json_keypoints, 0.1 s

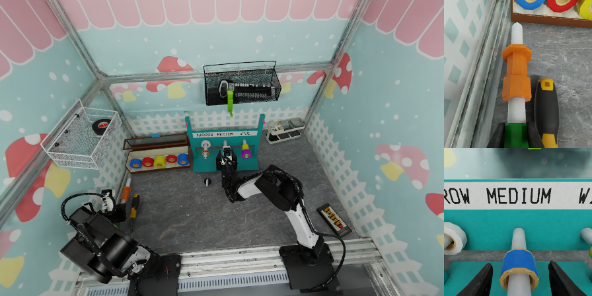R 458 -13 145, 100 -3 0, -3 -100 -1, 58. L 244 493 59, 74 4 -67, 10 -99 5, 21. Camera -96 34 852, 64 -3 -77, -7 -100 -1
{"right": {"points": [338.4, -9.8, 145.0, 459.4, 25.7, 145.5, 457.3, -51.8, 144.7]}, "left": {"points": [154.8, 488.3, 138.9, 246.2, 473.1, 59.9, 241.9, 513.7, 57.7]}}

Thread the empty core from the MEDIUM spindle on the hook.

{"right": {"points": [338.4, -9.7, 145.0, 459.4, 26.1, 145.7, 457.2, -52.3, 144.9]}, "left": {"points": [165.5, 495.9, 152.9, 263.4, 490.3, 83.0, 262.3, 510.3, 82.7]}}
